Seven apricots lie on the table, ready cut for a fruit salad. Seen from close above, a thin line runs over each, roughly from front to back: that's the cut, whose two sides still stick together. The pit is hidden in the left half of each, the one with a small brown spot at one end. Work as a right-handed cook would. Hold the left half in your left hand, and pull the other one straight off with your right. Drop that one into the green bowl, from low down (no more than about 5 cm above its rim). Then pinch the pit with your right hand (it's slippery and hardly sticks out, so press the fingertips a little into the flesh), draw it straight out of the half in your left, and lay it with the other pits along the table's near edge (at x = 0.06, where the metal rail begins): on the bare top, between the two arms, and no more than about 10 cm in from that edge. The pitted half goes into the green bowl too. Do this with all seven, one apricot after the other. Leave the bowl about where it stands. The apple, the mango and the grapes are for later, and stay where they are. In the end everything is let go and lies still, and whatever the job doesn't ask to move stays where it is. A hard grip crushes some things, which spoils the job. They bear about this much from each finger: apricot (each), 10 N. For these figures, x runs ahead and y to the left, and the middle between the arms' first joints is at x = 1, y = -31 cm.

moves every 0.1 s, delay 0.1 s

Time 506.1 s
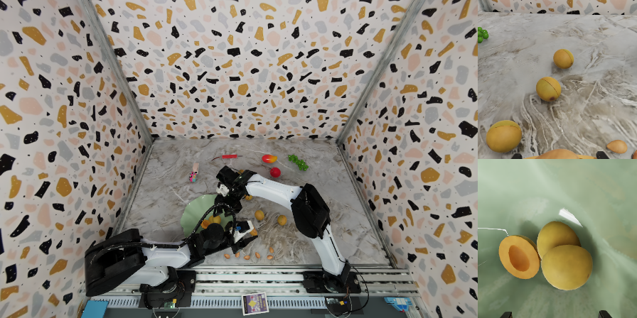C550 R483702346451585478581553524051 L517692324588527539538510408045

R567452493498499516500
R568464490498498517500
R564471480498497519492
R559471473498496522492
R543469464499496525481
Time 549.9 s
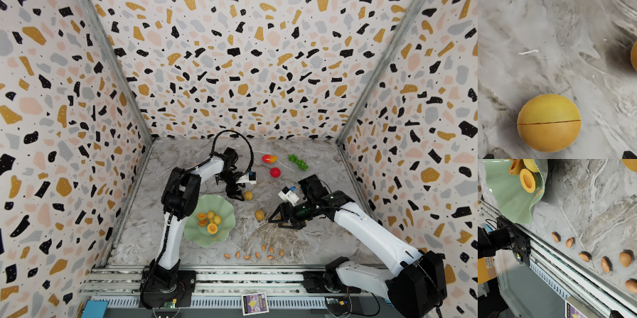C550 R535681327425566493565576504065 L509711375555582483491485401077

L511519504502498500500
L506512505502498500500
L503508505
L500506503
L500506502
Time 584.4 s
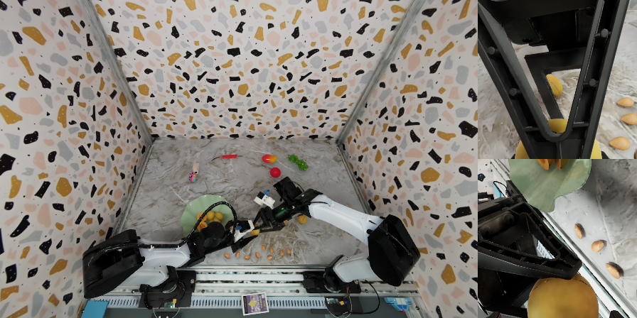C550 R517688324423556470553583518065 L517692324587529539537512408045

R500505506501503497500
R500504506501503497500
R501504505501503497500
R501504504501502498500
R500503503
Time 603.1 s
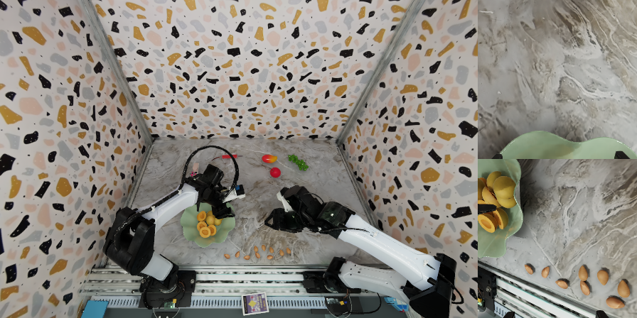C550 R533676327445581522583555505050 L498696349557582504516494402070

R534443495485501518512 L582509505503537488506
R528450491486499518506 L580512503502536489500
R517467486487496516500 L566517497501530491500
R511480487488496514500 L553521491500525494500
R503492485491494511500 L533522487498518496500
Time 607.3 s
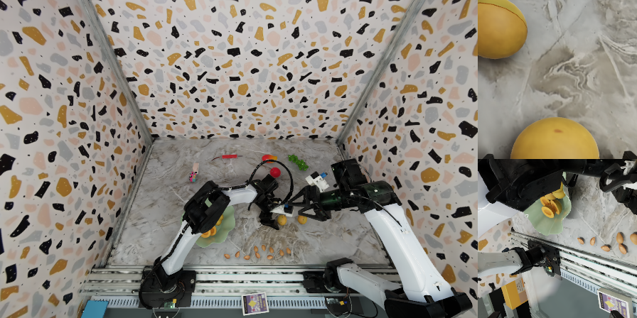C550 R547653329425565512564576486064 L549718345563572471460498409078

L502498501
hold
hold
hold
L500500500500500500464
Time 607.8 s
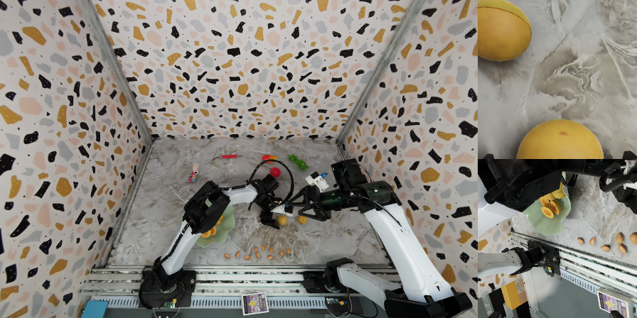C550 R548653329425565513564576486064 L550718346563572471460499409078

L500500500500500500464
L500500500500500500481
hold
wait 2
L498493499500498498500
L496486497500496497500
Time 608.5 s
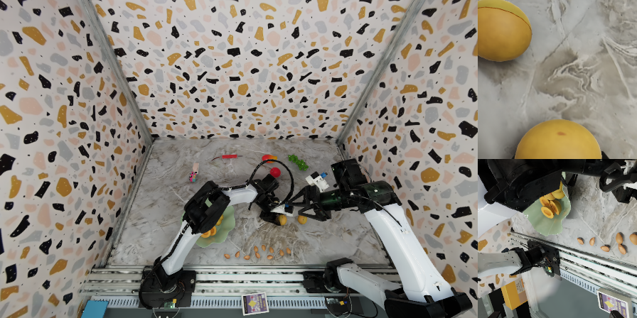C550 R548653329425565513564576486064 L550718346563572471460499408044

L492474494499492494500
L487462491499489492500
L480452487500484487500
L478444487503480482500
L473447486504476479500
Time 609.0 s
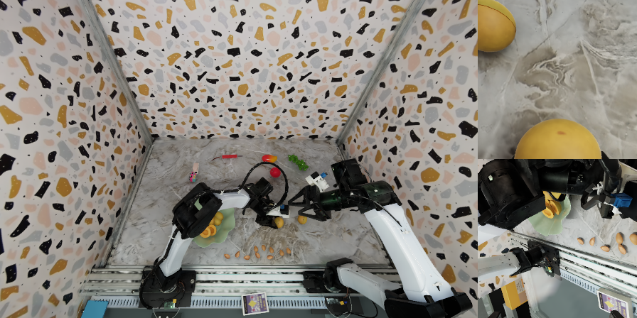C550 R548653329425565513564576486064 L543713340569569476470497405044

L474450488504474477500
L473456489504473476500
L473457490505473476500
R495503500500495501500 L473457491505473475500
R489505500500489502500 L473456490506473475500
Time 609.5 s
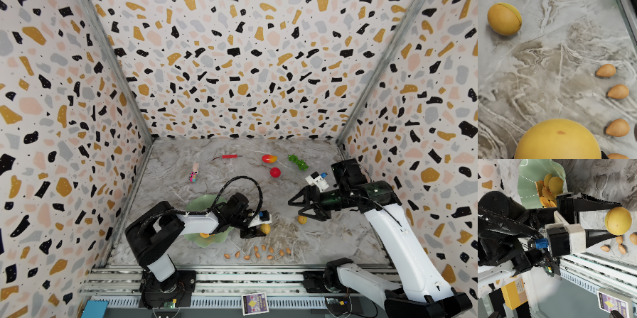C550 R548653329425565512564576486064 L527704329583555500500500400044

R481519500501482503500 L476459494505475476500
R474531499501476505500 L479462497505477478500
R466549497502470507500 L485468503504481482500
R460558499503467509500 L488474504504484485500
R457554498505469510500 L493479507504488488500
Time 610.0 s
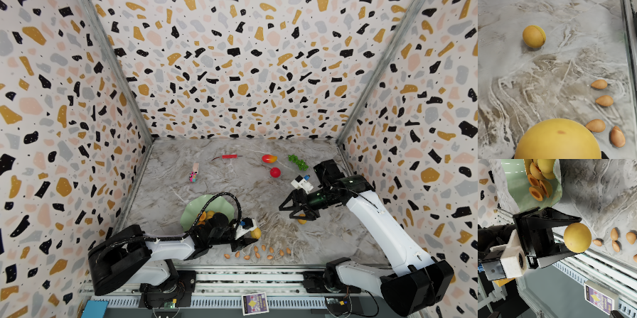C550 R541667330425565492566575495064 L518697322589539522524500403044

R457544497507473511500 L495483507503492491500
R462524496508481511500 L497484507503494492500
R468512496507488510500 L498485505504496493500
R479502497505493508500 L498486504504497494500
R487499497502496506500 L497488502504498495500
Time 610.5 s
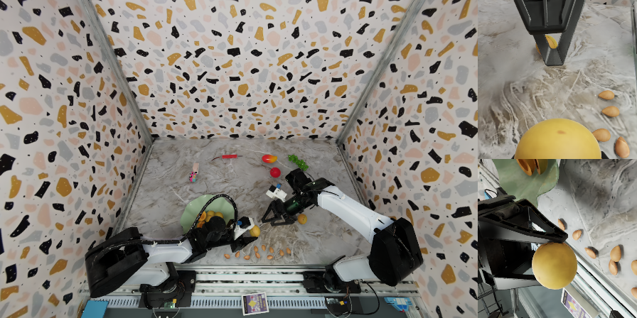C550 R528683329426562474560578515064 L517695323590534528530499405044

R493498497500498505500 L498489502503498496500
R495499495498498504500 L499491501502499497500
R496499493497498503500 L500495501
R496499493497498503500
R497499494498498502500
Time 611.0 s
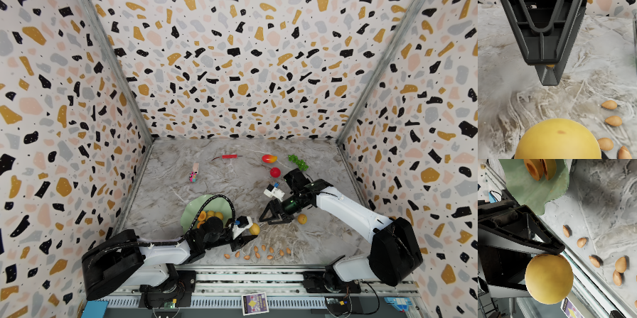C550 R526683329424560475557580518065 L517692324590530531532500405044

R498500496
R499500498
hold
hold
hold
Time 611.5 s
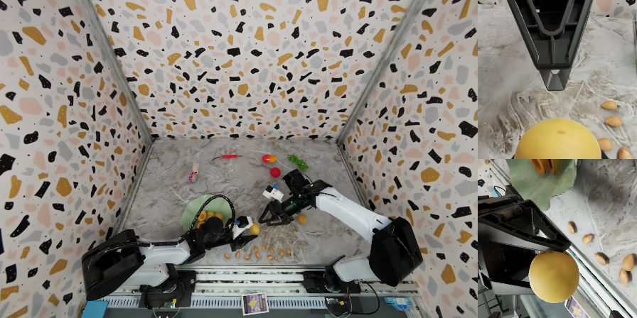C550 R525683328423558473556581517065 L517692324590530531532500405044

hold
R497502499
R494505497
R491508496
R489509497
R488508500
R487508501
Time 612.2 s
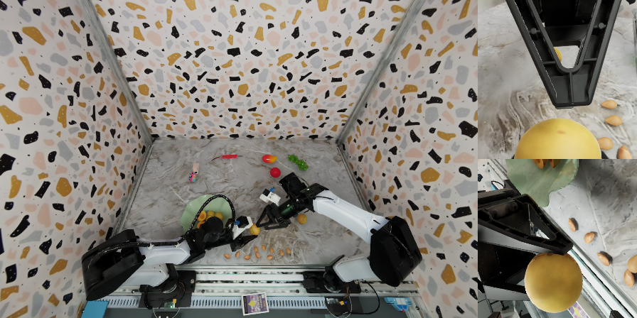C550 R522686325424558470555582517065 L517692324590530531532500405044

R489508503502503499500
R490508504502503499500
R492507506502503499500
R494506506503503499500
R497505506503503498500
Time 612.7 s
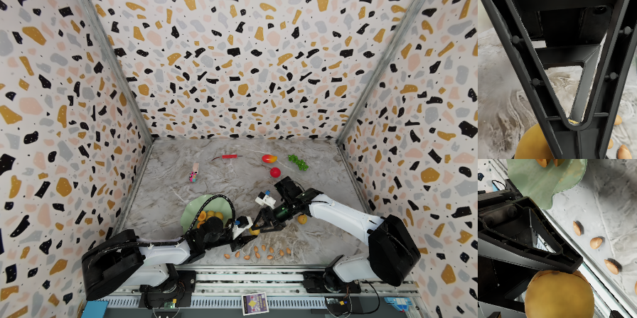C550 R518688324423557470554582516065 L517692324590530531532500405044

R499503506503503498500
R500502507503502498500
R500502506503502498500
R500502506503502498500
R500501505502502499500
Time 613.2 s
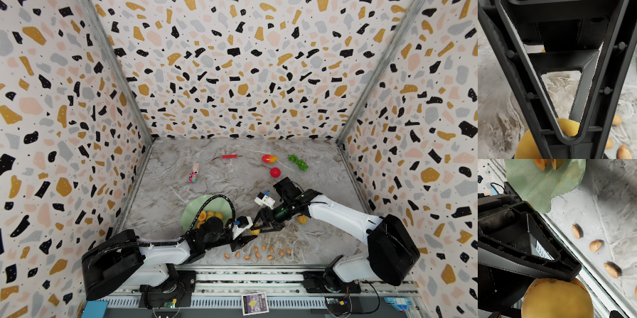C550 R518689324423557471555582516065 L517692324590530531532500405044

R500500504
R500500502
hold
R500499501500500500473
R500499500500500500473
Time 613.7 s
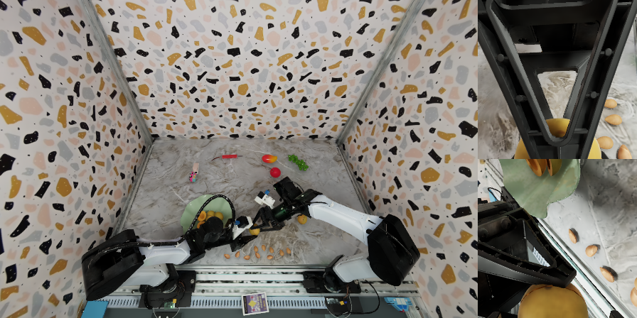C550 R518689325424558473556581517059 L517692324590530531532500405044

R500499500500500500486
hold
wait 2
R508494503
R515489505
R522483507
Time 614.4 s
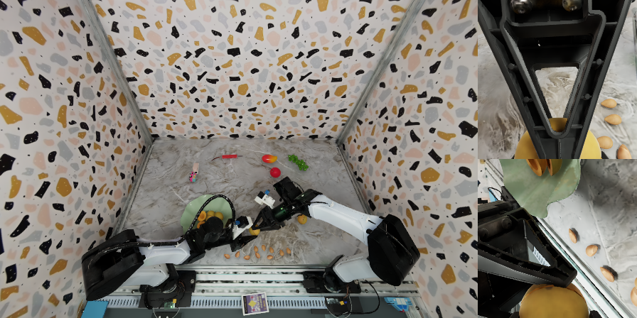C550 R518689325424559473556581517040 L517692324590530530532500405044

R528478508
R527474510
R525472510500496502500
R519477508499496503500
R514483505497495503500
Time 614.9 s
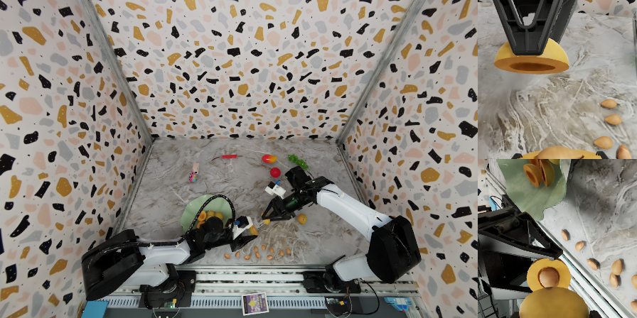C550 R528681333424561477558579518040 L517692324590530530532500405044

R508490498496496503500
R503492496497496503500
R500493494497497503500
R499493496498498504500
R498493497498499504500
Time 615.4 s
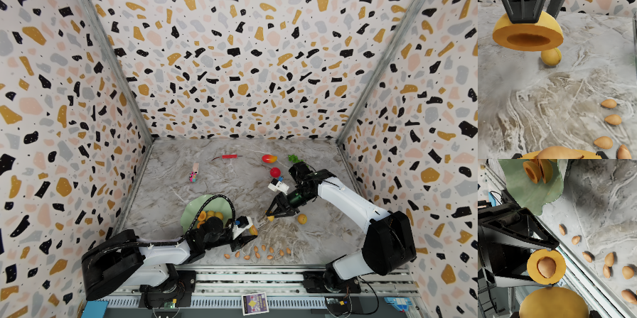C550 R531680334425561474558579519040 L517692324590530530532500405044

R498493498498499504500
R498494499498499503500
R499495500
R499497500
hold
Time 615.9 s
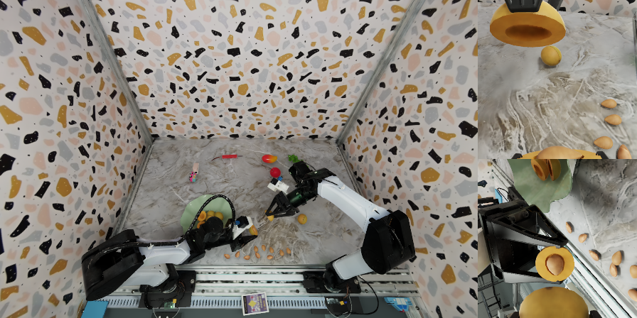C550 R530678334424559472556581518040 L517692324590530530532500405044

hold
hold
hold
R493501509
R485501519501501499500
R470503531501503498500
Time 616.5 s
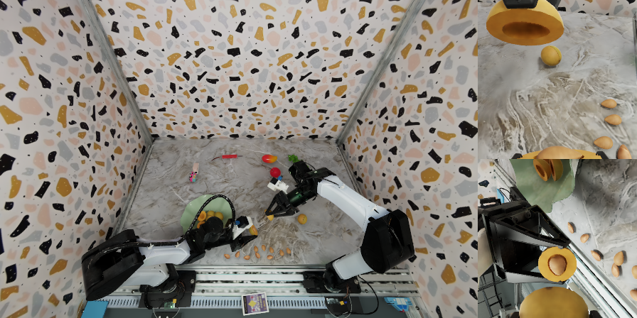C550 R530678335424558472555581517040 L517692324590530530532500405044

R458506537501504497500
R441513534502505495500
R431520531503507494500
R424526524503509493500
R421528523504511494500
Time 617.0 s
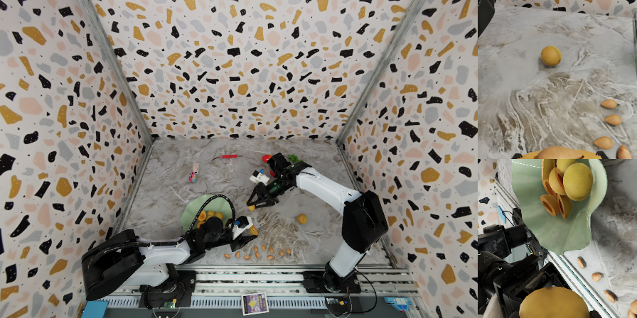C550 R510682345426560471558580516040 L517692324590530530532500405044

R420529523505512494500
R420529524506513495500
R431528523506513496500
R442528520506512497500
R460524518506510498500
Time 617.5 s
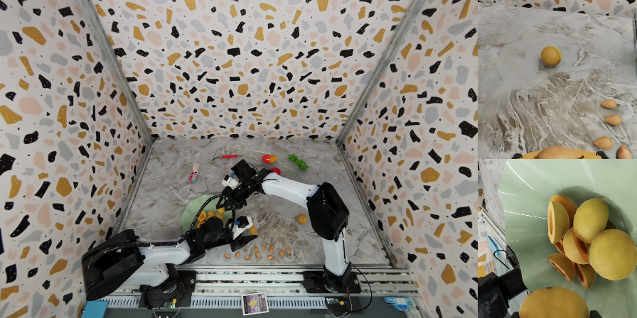C550 R481694348429566476565575513040 L517692324590530530532500405044

R471520516506509499500
R482511513505507500512
R488504511505505500512
R490500510505504501507
R492500508505503501500
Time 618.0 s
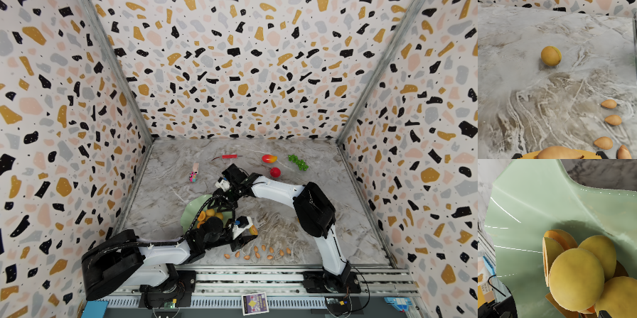C550 R474700351429568480567573510051 L517692324590530530532500405044

R493503506504503500500
R494504506504503500500
R495504505504503500500
R497503503503502500500
R499502502
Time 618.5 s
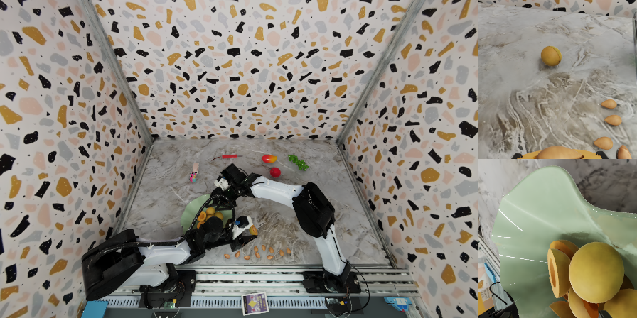C550 R472700352428568484567573511051 L517692324590530530532500405044

R501503500
R502504499
R502504498
R502504497
R502503497
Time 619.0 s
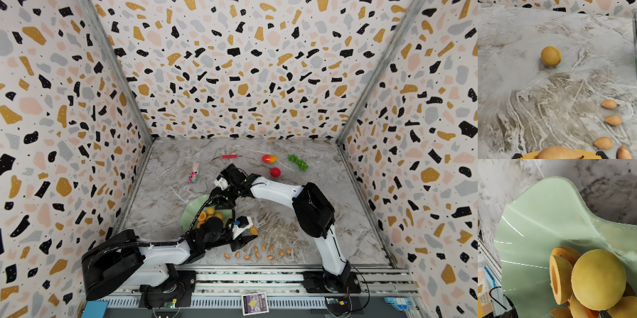C550 R472700353428568486567573512051 L517692324590530530532500405044

R501501498
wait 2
R506490499
R512481500500498501500
R526467499500497501500
R537451497501495503500
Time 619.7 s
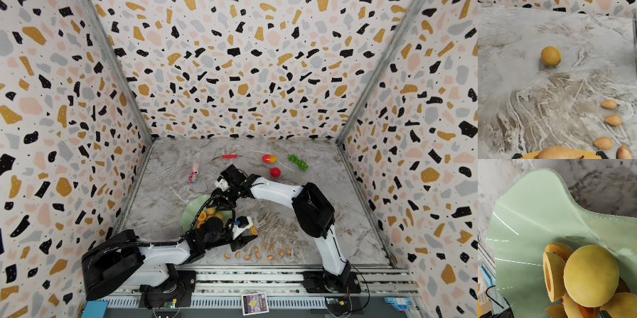C550 R473701352430569485568572511051 L517692324590530530532500405044

R556446494502495505500
R569450490502494507500
R577467480501492506500
R577479476500491506500
R573484468501489507493
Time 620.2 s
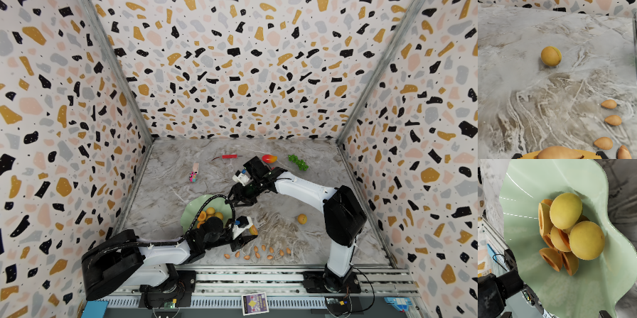C550 R496688350428567484566574514051 L517692324590530530532500405044

R570482462501488508493
R555479453502487509480
R542477448502486510484
R524486450502488509491
R513494457500491507500
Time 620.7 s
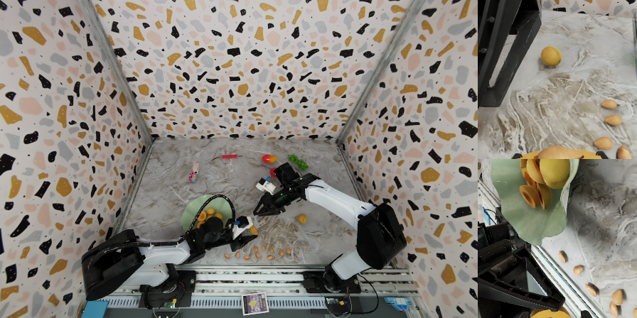C550 R520685336426563477560577521029 L517692324590530530532500405044

R502502469500494506500
R495504480500496505500
R490503489501498505500
R488501494501499505500
R491496498501500505500
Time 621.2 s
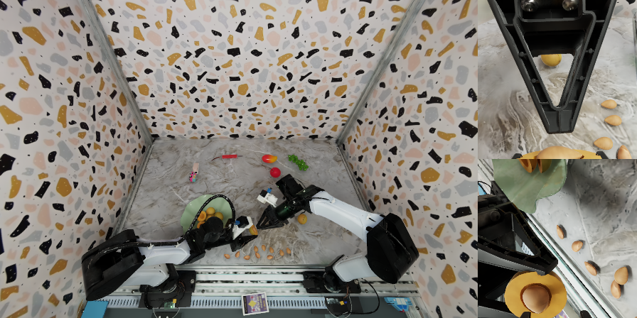C550 R521690326426562472557579524029 L517692324590530530532500405044

R494494499501500504500
R497493500500500504500
R499493498
R500494497
R500494497
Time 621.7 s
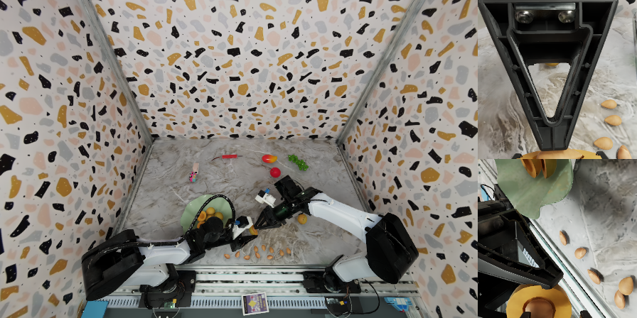C550 R519690327425561474556579525029 L517692324590530530532500405044

R500494497
R500494498
R500495498
R501497499
hold
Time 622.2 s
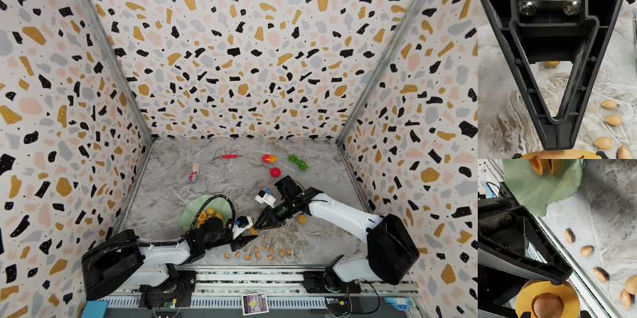C550 R519689326424559473553581525029 L517692324590530530532500405044

hold
hold
hold
R498503499
R495506498
R492508498
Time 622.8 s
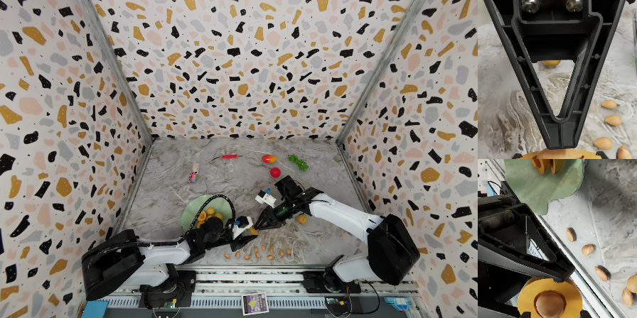C550 R519689325424558472553581524029 L517692324590530530532500405044

R489509498
R488508500 L502491502502500497500
R489509502 L505482503504500494500
R490508503 L507472504506500490500
R490507502 L509462505509500487500
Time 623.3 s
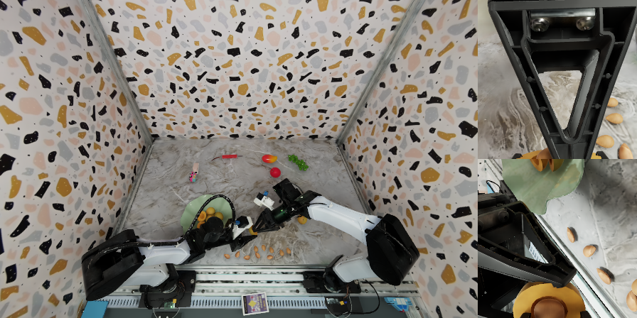C550 R517691324424558472553581522029 L517693324590531531533500405044

R491506502503500499486 L509461506509500486500
R491506501503499499486 L510462505509501487500
R492507501503499499492 L510461504509502486500
R493507501 L510460503509502486500
R493507501 L510460503509502486500
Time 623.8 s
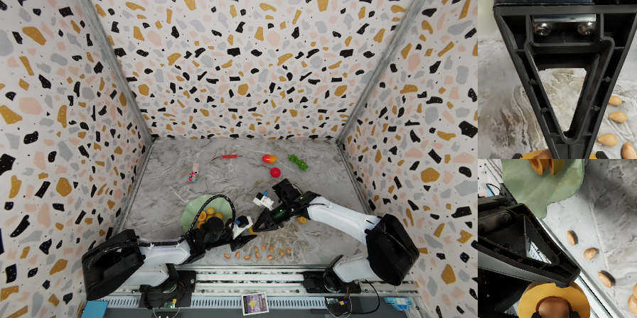C550 R517691324423558473554581522016 L516693325589532532534500406044

R493507501 L510460503509502486500
R493507500 L510460503509502486500
R493507501 L510460503509502486500
R495505501 L506478500504502492500
R496504502 L502497497500502498500
R502499504 L502496497
R507494505 L502496497501502498500
R514489508 L502495498501502498500
R518484509 L501496499
R523486507
R524488503
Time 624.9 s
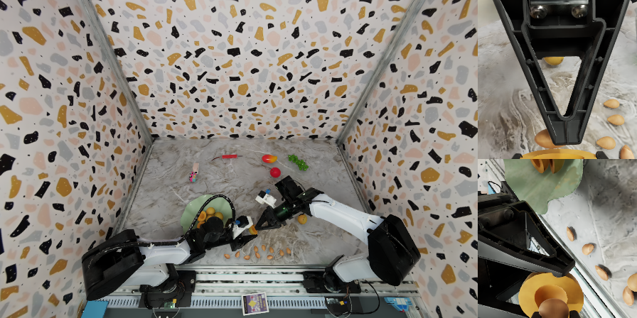C550 R520688326424558473554581523016 L517692324590530531533500406044

R521492497
R517494496
R510496497502498501500
R505497498
R502499499
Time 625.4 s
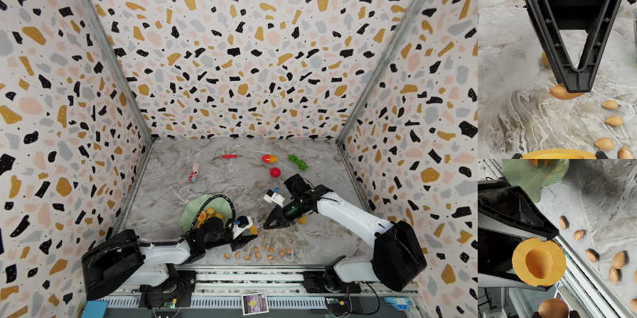C550 R527686325424559473554580524016 L517692324590530531532500405044

hold
hold
hold
hold
hold
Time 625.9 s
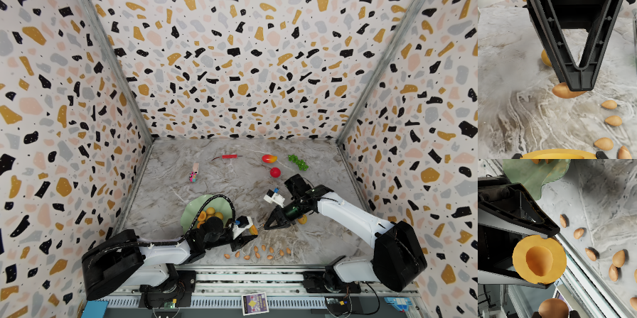C550 R527686325424559472554581525016 L517692324590530531532500405044

hold
hold
hold
L490501502498498503500
L481501505496496506500
L465504509492492513500
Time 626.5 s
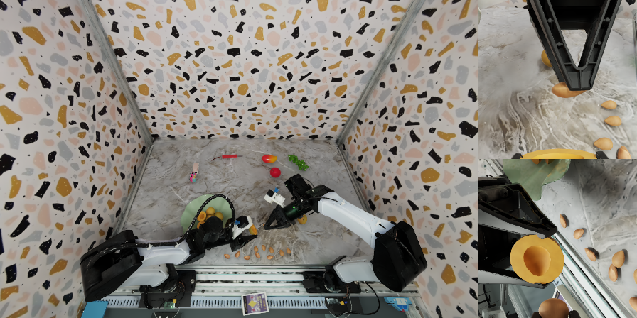C550 R527686325424559473554581525016 L516691324590530531533500405044

L453512512487489521500
R499505497504502494500 L445518513483488527500
R498512493508505489500 L440522512479487531500
R488525491514510480500 L436529508476487534500
R478537491518514473500 L434532503474488534500
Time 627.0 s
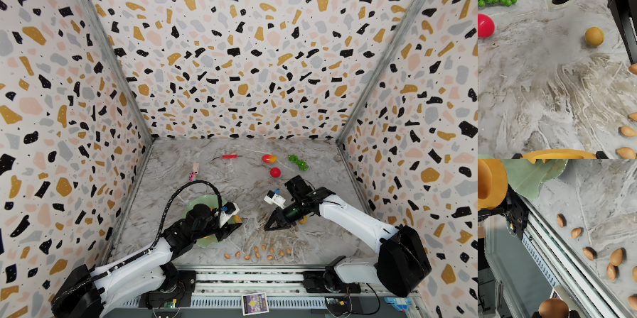C550 R527687322427563476557577528016 L499686333577547543549500413044

R469545498521519469500 L435532499474489533500
R465548507525524468500 L436530498475489531500
R465548514526527470500 L448530494478492527500
R466544518527527473500 L457530493482493522500
R472532524524524484500 L470527492487496517500
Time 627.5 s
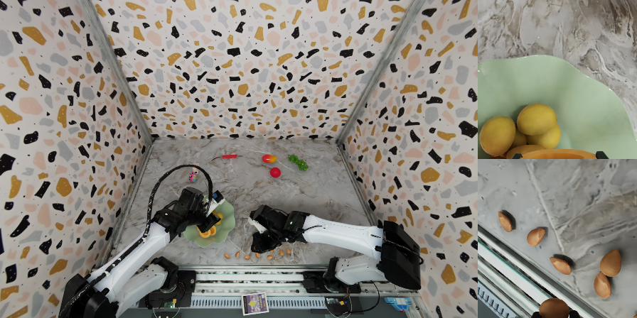C550 R516705311458591494584541537016 L478693338548578539564499423044

R478524525519519493500 L477524494490497512500
R488521523514514499500 L485515496494498508514
R492521519510510500500 L489510496495498506514
R495516514508507501500 L492508495496499505509
R497511511507505500500 L493508495495499504500
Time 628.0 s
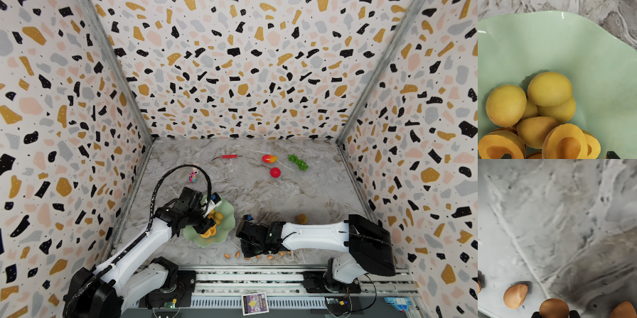C550 R510715314468594512592527530016 L473698338540585535566501425057

R497505510506505500515 L493508494495499504500
R497504509506504500515 L494508494495499504500
R499505508505504499508 L494506495496499503500
R499505508505503499500 L496504497497499502500
R500505506504503498500 L497502499
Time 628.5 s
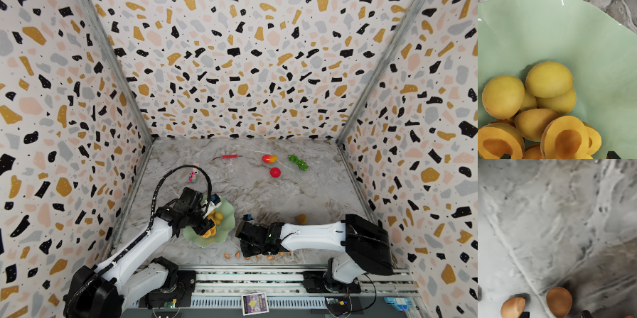C550 R509716316468593515592527528030 L471700337537587532566500425058

R500503504503502499500
R500501502
L501498501
L501498501
L501498501
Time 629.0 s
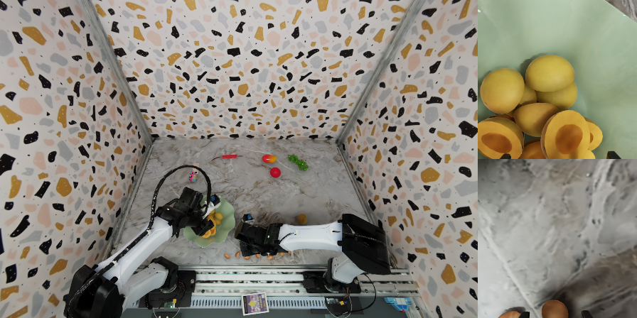C550 R509717317469593519593525527030 L471700336536588531566499425058

L501498501
L501498501
L501498501
L501498501
L501498501
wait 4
R504489500499503502500 L508494501501504499500
R508478501499506504500 L515489502501509498500
R518456504499512509500 L525484504501514497500
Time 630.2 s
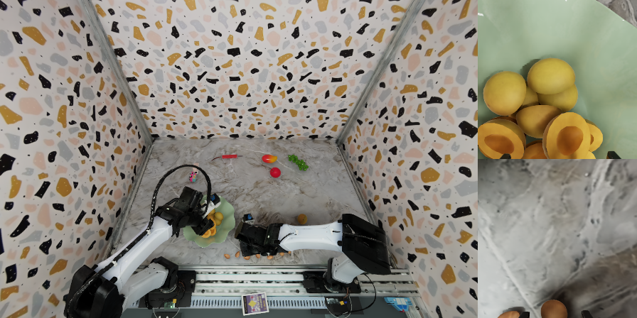C550 R510717317469593520593525526030 L471699337536587532566500425058

R525438507498517514500 L533483503500519496500
R538430510497522516506 L546488503499523495500
R549432513496526516506 L556493504499526494500
R558439512494527515512 L566499505499528493505
R562443510493527515510 L571500509500528491505
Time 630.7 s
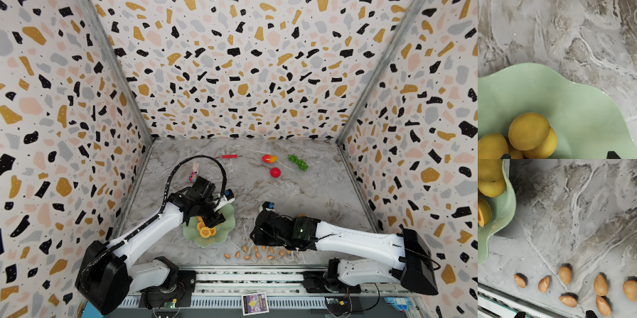C550 R520691321454584529589546505038 L486694341546586522546498411059

R563445510492527516513 L574499511502528490507
R561443509492526517509 L575499512503528490500
R558439509493525519517 L575500511503528490506
R557439507494524519513 L574502510502528490500
R549448504494520517506 L573505508501528490510
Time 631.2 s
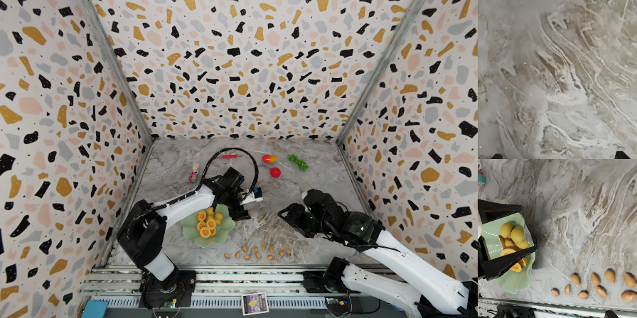C550 R545667328450574545569566470062 L514695347557582504514496401068

R541456500494515516500 L571507506500528490508
R526474496495509513500 L570509504500528491505
R516484493497505512500 L569511501499529492500
R503490491499499508500 L562514496498527494500
R498490492501496506500 L556517492497525495500
